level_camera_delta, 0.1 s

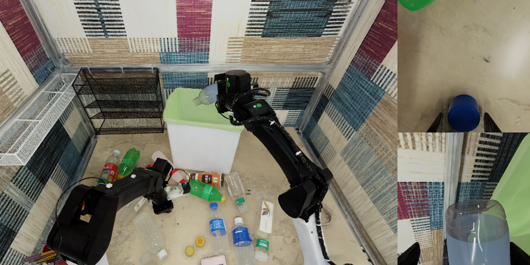R 88 421 655, -20 27 94, 15 96 -24, 92. L -115 782 362, 18 98 8, 35 1 -94, 40. Camera 804, 1 71 70, 100 -1 0

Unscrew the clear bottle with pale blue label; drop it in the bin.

R502492499502500500501 L500500500500500500501
